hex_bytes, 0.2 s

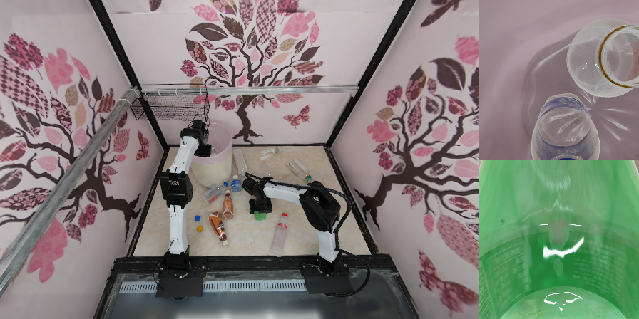R 97 871 371, 2 100 -3, 100 -1 8, 58. L -205 729 644, 1 94 35, 99 5 -15, 22. Camera 897, -1 77 64, 100 1 0

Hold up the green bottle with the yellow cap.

8008008008008008007328008067FF80F7FA7FBDEC
